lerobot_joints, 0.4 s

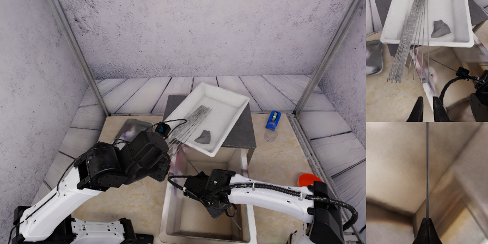R joints 73 98 81 -78 16 35, 133 -44 136, 25 -17 -95, 58 -77 29, 3. L joints -58 62 92 -81 -24 -26, 176 152 351, 64 -27 -72, -40 -92 -1, 11. Camera -150 43 883, 67 9 -74, 9 -100 -4
{"right_j1.pos": 72.8, "right_j2.pos": 98.2, "right_j3.pos": 81.3, "right_j4.pos": -78.2, "right_j5.pos": 16.0, "right_j6.pos": 34.9, "right_grip.pos": 4, "left_j1.pos": -58.0, "left_j2.pos": 62.1, "left_j3.pos": 91.6, "left_j4.pos": -80.9, "left_j5.pos": -23.6, "left_j6.pos": -26.2, "left_grip.pos": 12}

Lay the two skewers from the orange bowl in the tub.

{"right_j1.pos": 73.9, "right_j2.pos": 101.0, "right_j3.pos": 69.9, "right_j4.pos": -60.4, "right_j5.pos": 21.7, "right_j6.pos": 40.8, "right_grip.pos": 0, "left_j1.pos": -58.0, "left_j2.pos": 62.1, "left_j3.pos": 91.6, "left_j4.pos": -80.9, "left_j5.pos": -23.6, "left_j6.pos": -26.2, "left_grip.pos": 11}
